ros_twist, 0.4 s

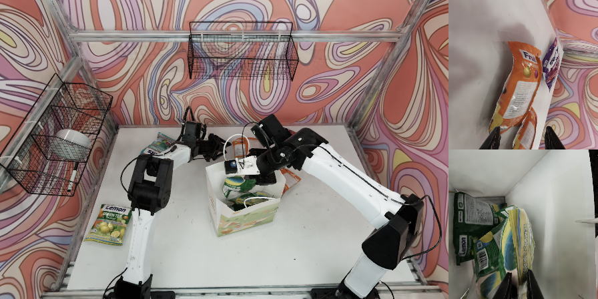R 302 -16 243, 22 45 -87, 94 14 31, 11. L 552 41 73, 37 -79 -48, 23 -43 87, 39. Camera -124 60 880, 64 -1 -77, -2 -100 0

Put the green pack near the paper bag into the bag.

right_twist: {linear: {x: 0.002, y: 0.003, z: -0.027}, angular: {x: -0.04, y: 0.02, z: 0.00}}
right_gripper: {position: 0.010}
left_twist: {linear: {x: 0.000, y: 0.000, z: 0.000}, angular: {x: 0.00, y: 0.00, z: 0.00}}
left_gripper: {position: 0.040}
